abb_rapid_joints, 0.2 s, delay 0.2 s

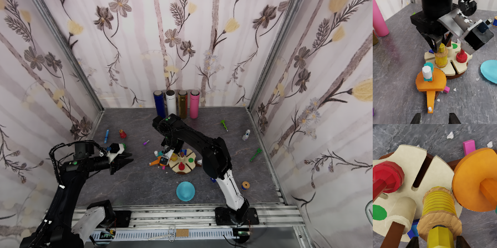R joints 46 125 118 -84 2 -111, 293 -4 125, 1 -4 -100, 39 92 -3, 34. L joints 13 53 42 -48 65 60, 214 196 211, 40 -83 -39, -91 -40 -7, 25. Camera -141 -59 877, 64 -1 -77, -2 -100 0
T_ROB_R: MoveAbsJ [45.9,124.8,118.3,-83.8,2.1,-110.6], vmax, fine, tool0;
T_ROB_R: g_MoveTo 33.6;
T_ROB_L: MoveAbsJ [13.0,52.5,42.0,-48.3,64.7,59.7], vmax, fine, tool0;
T_ROB_L: g_MoveTo 25.0;

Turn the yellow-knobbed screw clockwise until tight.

T_ROB_R: MoveAbsJ [45.9,124.9,118.5,-83.8,0.7,-112.6], vmax, fine, tool0;
T_ROB_R: g_MoveTo 33.8;
T_ROB_L: g_MoveTo 25.5;
